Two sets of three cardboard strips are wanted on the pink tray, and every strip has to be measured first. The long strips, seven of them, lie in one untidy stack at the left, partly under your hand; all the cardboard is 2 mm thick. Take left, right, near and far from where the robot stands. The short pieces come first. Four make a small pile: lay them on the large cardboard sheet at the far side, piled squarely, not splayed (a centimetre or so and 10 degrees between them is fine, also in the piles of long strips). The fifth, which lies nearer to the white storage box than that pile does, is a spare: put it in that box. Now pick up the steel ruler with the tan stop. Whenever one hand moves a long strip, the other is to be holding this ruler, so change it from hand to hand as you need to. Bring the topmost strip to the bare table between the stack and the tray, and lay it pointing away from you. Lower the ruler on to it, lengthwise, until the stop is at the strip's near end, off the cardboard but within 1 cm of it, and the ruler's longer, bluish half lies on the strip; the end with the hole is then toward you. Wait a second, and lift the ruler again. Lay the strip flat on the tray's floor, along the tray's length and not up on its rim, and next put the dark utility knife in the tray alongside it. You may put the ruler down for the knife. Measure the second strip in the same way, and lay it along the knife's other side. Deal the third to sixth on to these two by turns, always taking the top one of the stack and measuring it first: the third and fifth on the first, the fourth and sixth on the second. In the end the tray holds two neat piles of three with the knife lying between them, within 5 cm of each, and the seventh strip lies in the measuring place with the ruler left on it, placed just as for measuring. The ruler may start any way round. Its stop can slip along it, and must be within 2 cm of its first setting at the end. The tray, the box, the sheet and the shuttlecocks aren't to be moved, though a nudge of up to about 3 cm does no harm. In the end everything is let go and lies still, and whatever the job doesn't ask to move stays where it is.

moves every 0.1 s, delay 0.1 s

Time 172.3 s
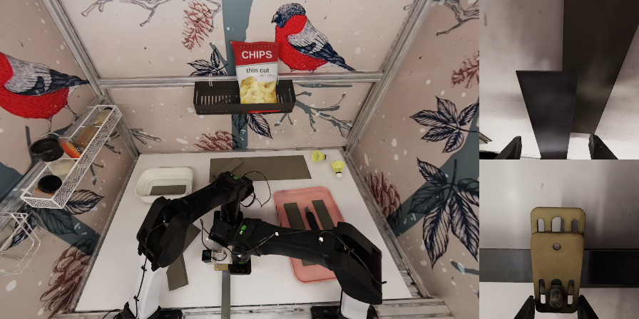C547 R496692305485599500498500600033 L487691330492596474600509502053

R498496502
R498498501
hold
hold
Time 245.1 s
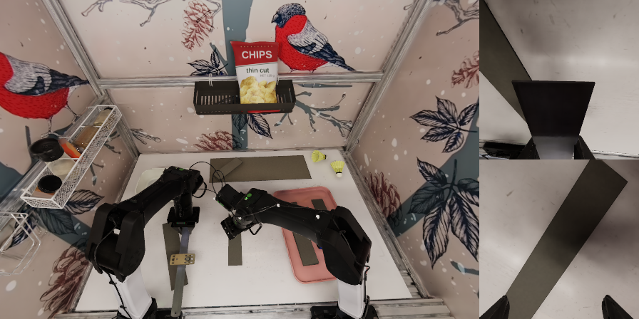C547 R495687340487596523589502545076 L450685331493596473600508503027

R501522522498542496500 L495499499
R505523516497534496500 L496499499
R507523513498528495500 L496499499
R509531508498519494500 L496499499
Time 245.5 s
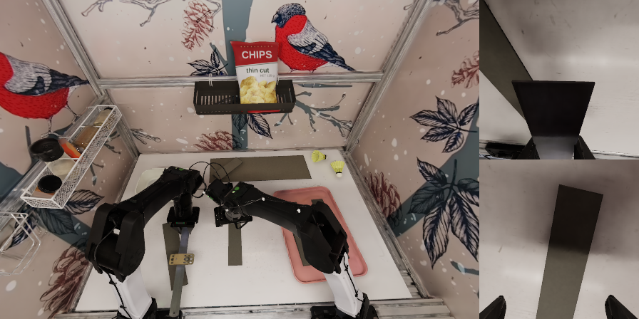C547 R491689346492596525599504517079 L449685331492596473600509502027

R510537506498512494500 L497499499
R511537504498508494500 L498499499
R510535503498505494500
R510533502498504494500
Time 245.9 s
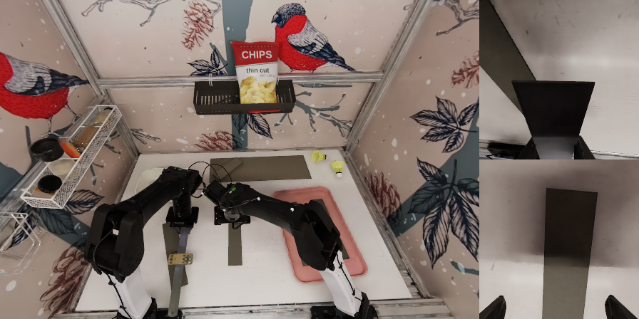C547 R491693348495597525600503506079 L449685331492596474600509502027

R510532501499504494500
R511532500499503494500
R511532500499503494500
R510528501498503494500
